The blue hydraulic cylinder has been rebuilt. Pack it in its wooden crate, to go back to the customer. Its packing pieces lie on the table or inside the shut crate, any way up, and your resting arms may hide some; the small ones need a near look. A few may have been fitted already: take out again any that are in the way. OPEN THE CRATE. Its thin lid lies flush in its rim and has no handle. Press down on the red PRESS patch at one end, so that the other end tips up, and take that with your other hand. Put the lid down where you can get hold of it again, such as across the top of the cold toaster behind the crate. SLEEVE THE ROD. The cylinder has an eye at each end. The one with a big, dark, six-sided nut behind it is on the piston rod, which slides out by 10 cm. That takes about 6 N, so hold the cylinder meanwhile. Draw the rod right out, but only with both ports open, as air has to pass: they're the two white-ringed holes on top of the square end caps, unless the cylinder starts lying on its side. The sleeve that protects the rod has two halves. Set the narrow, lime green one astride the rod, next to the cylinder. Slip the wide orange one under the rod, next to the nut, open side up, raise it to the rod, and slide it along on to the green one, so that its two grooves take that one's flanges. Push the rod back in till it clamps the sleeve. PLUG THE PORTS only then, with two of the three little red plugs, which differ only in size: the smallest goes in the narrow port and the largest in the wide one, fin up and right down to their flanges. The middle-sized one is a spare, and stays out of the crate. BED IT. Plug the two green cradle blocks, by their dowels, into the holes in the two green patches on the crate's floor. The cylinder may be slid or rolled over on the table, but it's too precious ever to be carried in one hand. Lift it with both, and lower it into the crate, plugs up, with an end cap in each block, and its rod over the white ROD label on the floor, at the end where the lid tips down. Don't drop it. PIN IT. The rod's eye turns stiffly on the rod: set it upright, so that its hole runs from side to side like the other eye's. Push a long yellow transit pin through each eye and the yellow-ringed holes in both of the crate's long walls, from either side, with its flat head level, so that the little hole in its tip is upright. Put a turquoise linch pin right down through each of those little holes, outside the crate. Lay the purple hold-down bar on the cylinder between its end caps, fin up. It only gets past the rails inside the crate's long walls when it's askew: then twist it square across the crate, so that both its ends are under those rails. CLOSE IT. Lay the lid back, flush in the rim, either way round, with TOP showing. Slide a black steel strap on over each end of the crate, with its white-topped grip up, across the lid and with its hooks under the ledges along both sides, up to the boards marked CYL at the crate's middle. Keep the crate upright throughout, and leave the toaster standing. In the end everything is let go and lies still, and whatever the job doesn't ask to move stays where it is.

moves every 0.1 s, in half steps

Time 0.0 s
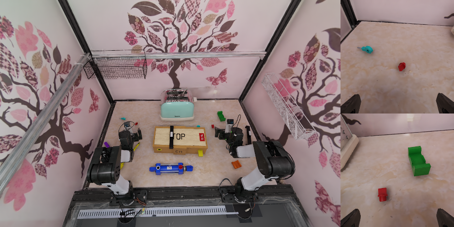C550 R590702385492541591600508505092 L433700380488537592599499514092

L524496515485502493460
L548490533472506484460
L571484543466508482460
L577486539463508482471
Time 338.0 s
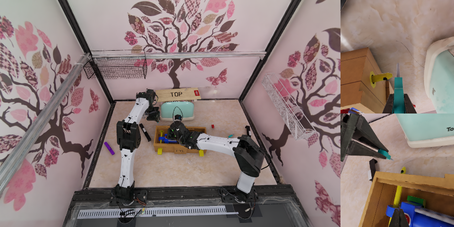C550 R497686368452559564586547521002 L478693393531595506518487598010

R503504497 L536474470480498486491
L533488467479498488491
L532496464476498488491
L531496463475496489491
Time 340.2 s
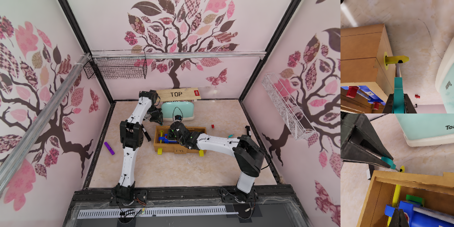C550 R497687368452560564586547520002 L485693387538592492516502599010

L505496507509500502491
L505490507509500502491
L505490507509502502491
L504490508509502502491
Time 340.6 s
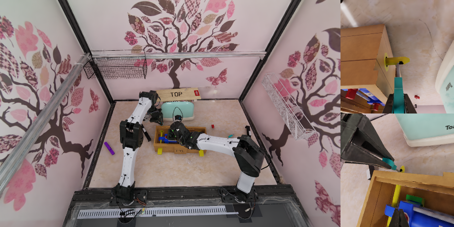C550 R497687368452560564586547520002 L485693387538592492515502599010

L504490508509502502491
L502490507509502502491
L502490507507502501491
L499492504
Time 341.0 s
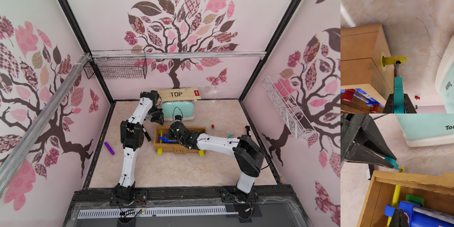C550 R497687368452560564586547520002 L486693387537593494516500599010

L496490502
L496490499
L496490499
L496492499
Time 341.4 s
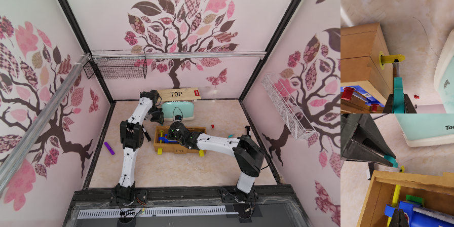C550 R497687368452560564586547520002 L486692388537593495516499599010

L497496497
hold
L500498497
hold
hold
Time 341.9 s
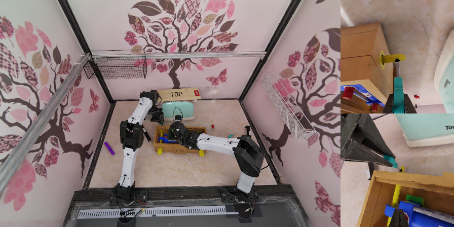C550 R497687368452560564586547520002 L486692387537593495516499599010

hold
hold
hold
hold
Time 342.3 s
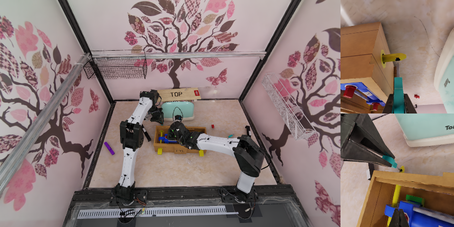C550 R497687368452560564586547520002 L486692387537593495516499599010

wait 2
L500506500
L500508500
L500510500500498500491
L499514502
L500516503
L499512504
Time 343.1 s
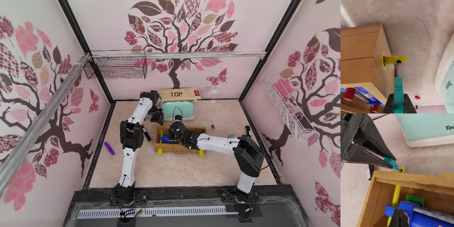C550 R497687368452560564586547520002 L486693387537593494517500599010

L499514504
L500514503
L500514503
L500512503
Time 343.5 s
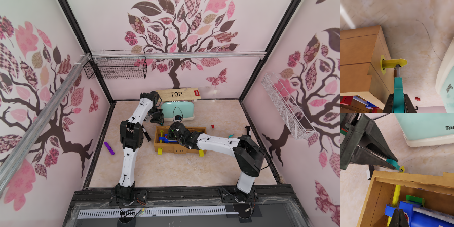C550 R497687368452560564586547520002 L486695387537593494517500599010

L500508503
L500506503
L500504503
L500504503
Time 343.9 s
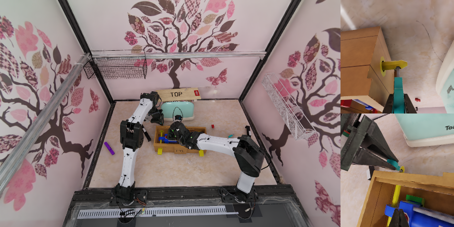C550 R497687368452560564586547520002 L486695387537593494517500599010

hold
hold
hold
hold
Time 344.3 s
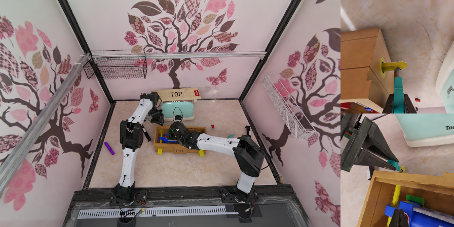C550 R497687368452560564586547520002 L486696387537593494517499599010

L500506503
L500510500
L500510500
L502512501
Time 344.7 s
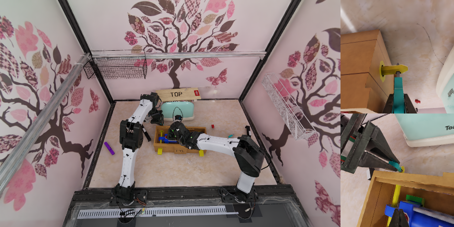C550 R497687368452560564586547520002 L485698387537593495516499599010

L502512501
L500508500
L502508501
L502508501
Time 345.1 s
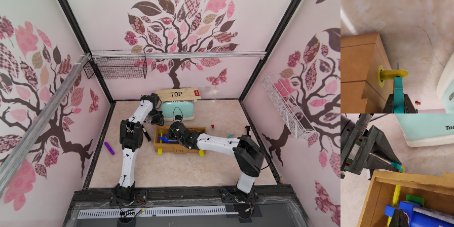C550 R497687368452560564586547520002 L485699387537593495516499599010

L502506501
L503504500
L502504501
L502504501
L502504501
L503504500
L502504501
L502504501
L502504501
hold
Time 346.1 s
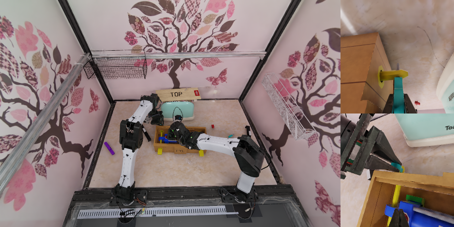C550 R497687368452560564586547520002 L485700387537593495516499599010

hold
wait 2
R500500500500500500534 L500502500500500500514
R500500500500500500534 L500500500500500500507
R524486515498510496519 L500498500500500500505
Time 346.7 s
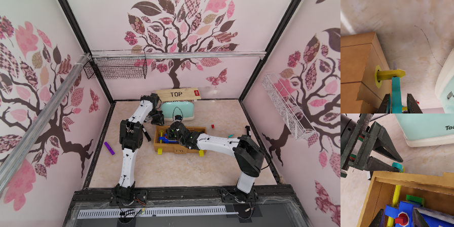C550 R497687368452560564586547520035 L486699388538593496516497599018

R548472527498518493500 L497496495
R568458541496528492500 L496496492
R558454543500526494500 L496494492
R563454540498528493500 L494492492
